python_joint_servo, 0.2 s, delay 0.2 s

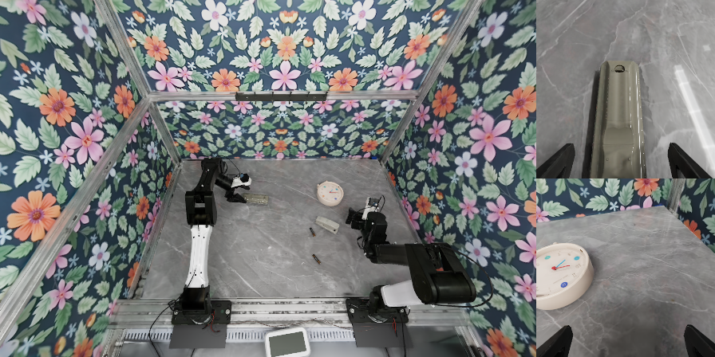R joints 1 83 16 42 11 8, 357 -334 80, 89 -19 -42, -22 -98 -3, 95. L joints 0 159 146 -88 50 102, 486 179 37, -13 -76 -64, -99 14 3, 79. Camera -127 73 901, 64 0 -77, -1 -100 0
right.servo_j([0.023, 1.447, 0.278, 0.731, 0.200, 0.140])
right.gripper.move(0.095)
left.servo_j([0.006, 2.773, 2.547, -1.527, 0.881, 1.783])
left.gripper.move(0.079)

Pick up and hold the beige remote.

left.servo_j([0.020, 2.769, 2.487, -1.466, 0.871, 1.796])
left.gripper.move(0.078)
